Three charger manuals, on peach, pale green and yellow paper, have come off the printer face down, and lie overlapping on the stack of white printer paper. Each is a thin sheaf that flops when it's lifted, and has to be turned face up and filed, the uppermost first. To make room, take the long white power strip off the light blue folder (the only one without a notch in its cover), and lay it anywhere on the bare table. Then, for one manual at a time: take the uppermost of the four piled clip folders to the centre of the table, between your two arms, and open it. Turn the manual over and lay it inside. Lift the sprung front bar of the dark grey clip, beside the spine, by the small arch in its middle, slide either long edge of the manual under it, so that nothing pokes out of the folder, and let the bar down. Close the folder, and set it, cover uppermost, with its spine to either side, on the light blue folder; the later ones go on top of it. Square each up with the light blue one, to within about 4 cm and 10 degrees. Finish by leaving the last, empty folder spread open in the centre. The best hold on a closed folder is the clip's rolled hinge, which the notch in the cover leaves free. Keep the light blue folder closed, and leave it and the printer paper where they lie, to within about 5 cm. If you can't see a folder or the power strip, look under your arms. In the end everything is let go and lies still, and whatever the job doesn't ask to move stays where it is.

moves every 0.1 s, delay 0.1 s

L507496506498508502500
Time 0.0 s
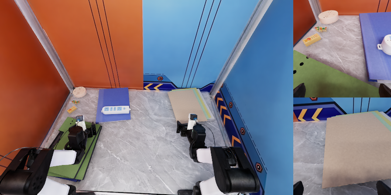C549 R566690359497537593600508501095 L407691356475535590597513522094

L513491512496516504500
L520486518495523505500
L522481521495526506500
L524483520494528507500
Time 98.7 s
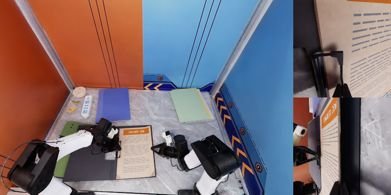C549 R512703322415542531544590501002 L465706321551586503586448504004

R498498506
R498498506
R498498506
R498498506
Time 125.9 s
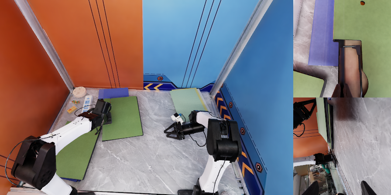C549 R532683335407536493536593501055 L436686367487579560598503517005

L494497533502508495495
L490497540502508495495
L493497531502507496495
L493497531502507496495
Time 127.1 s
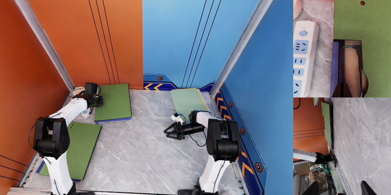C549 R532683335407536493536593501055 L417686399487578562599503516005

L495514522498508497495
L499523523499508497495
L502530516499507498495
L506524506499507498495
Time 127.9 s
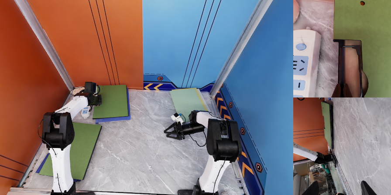C549 R532683335407536493536593501055 L413695405486579560599507514005

L511521502500505498495
L511518501500505497495
L510516502501505497495
L510514502501505497495
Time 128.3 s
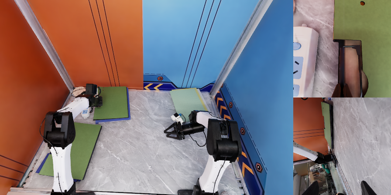C549 R532683335407536493536593501055 L413699406486579559599508514005

L511515501501505497495
L511517500501505497495
L511516500501505496495
L510513501501505496495
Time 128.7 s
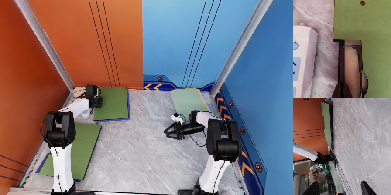C549 R532683335407536493536593501055 L413701406486578560599508514005

L511512500500505496495
L512512499500505496495
L512511499499506496495
L511511499499505496495
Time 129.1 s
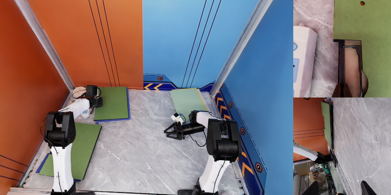C549 R532683335407536493536593501055 L413701406486578561599507514005

L510510498499505497495
L508509498499504498495
L506506497499503499495
L503504498
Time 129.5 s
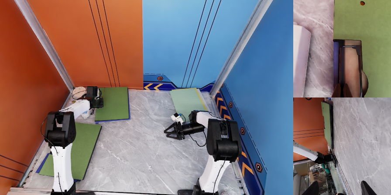C549 R532683335407536493536593501055 L414703406489578562599505511005

L501503497
L501503497
L500503497
L500503498
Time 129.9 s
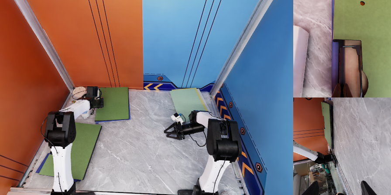C549 R532683335407536493536593501055 L415703407490578562599505510005

L500503497
L500503497
L500503497
L500499499
L500495500
L500495500498500500517
L500495500498500500517
L500495500498500500514
L497496500
L497495501
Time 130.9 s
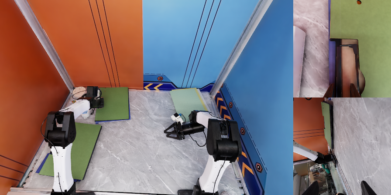C549 R532683335407536493536593501055 L416703406492579561600503509021

L497496501
L498485498
L498475494
L499463492
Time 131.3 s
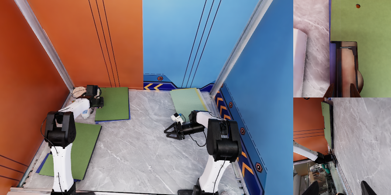C549 R532683335407536493536593501055 L416701406492580560600504509021

L499451492
L500439492503499501500
L500432492505499501500
L489440474503500501500
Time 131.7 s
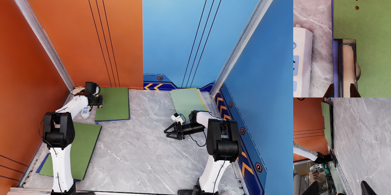C549 R532683335407536493536593501055 L415691404492581559600504509021

L478452454500501501500
L467471432496503501500
L458485422493504500500
L455494420492505500500
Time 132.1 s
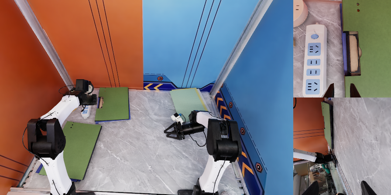C549 R532683335407536493536593501055 L407680388492582557600505507021

L459498422491508500500
L465500423491510500500
L467500422491511500500
L468502421491511499500
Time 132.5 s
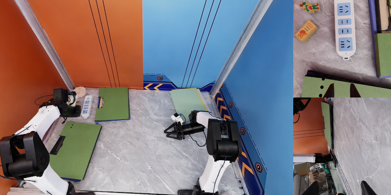C549 R532683335407536493536593501055 L391681364493587548600506503021

L469503420491512499500
L472510424492511499500
L476517427493511499500
L480528433495510498500
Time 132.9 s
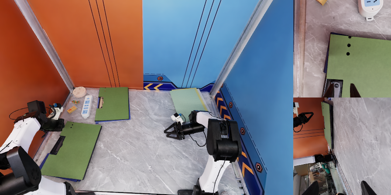C549 R532683335407536493536593501055 L376683341495591540600507498021

L482535439497509498500
L492525462500508499500
L499510485503507500500
L503496502506507502500
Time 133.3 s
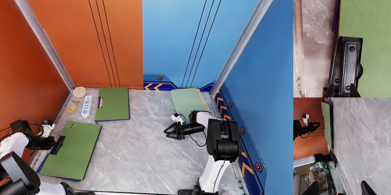C549 R532683335407536493536593501055 L370693324499594534600503495021

L504494505506505501500
L504495503505503501500
L505496502504501500500
L505497501
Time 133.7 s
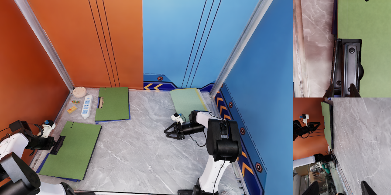C549 R532683335407536493536593501055 L370692325499593537599505491021

L503499500
L502501500
L501502499
hold
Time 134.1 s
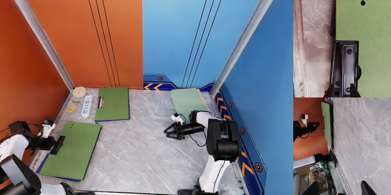C549 R532683335407536493536593501055 L371692325499592539599505491021

hold
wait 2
L500508502500500502500
L499516503500500504500
L499520504500500505500
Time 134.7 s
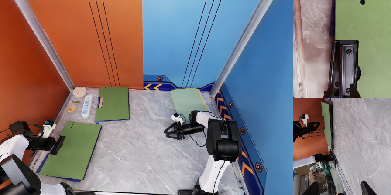C549 R532683335407536493536593501055 L372694325499592539599505490021

L496517505500500507500
L493510506500500506500
L493509504499499505500
L493510502499499503500
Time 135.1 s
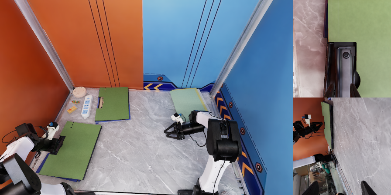C549 R532683335407536493536593501055 L372697327496591541599509489021

L496514500498499502500
L497515499497499501500
L497515499497499501500
L496514500
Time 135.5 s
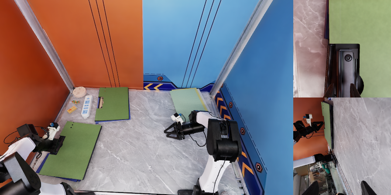C549 R532683335407536493536593501055 L372700327496591541599510490021

L497511499
L497508499
L497506499
L497505499
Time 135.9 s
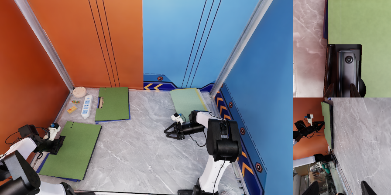C549 R532683335407536493536593501055 L372701327495591541599510490021

L498506498
L498506498
L498505498
L499503499
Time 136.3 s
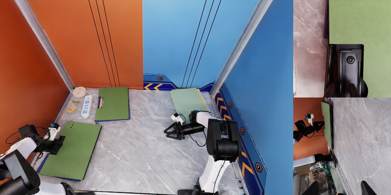C549 R532683335407536493536593501055 L371702327495592540599510490021

L499502499
L499502499
L499501499
hold
L499500499499500501492
L499501499499500501492
L499501499499500501487
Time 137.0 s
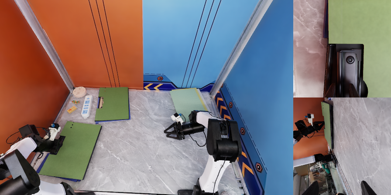C549 R532683335407536493536593501055 L371702327494592539599510490014

L499500499500500501490
L499500499500500500492
L500501499500500500495
L500500499500500500495
